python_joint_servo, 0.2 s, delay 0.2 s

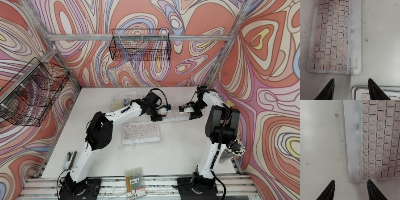R joints -11 119 94 -63 -12 -103, 400 -344 64, 5 20 -98, 100 3 6, 54. L joints -44 137 115 -35 16 37, 395 -138 70, 18 -56 -81, -98 -13 -13, 55. Camera -53 -58 797, 63 -1 -78, -1 -100 0
right.servo_j([-0.190, 2.081, 1.636, -1.103, -0.207, -1.795])
right.gripper.move(0.054)
left.servo_j([-0.760, 2.392, 2.011, -0.616, 0.279, 0.644])
left.gripper.move(0.055)

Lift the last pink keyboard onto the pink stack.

right.servo_j([-0.202, 2.167, 1.633, -1.036, -0.169, -1.859])
left.servo_j([-0.755, 2.513, 2.040, -0.513, 0.403, 0.625])
left.gripper.move(0.058)
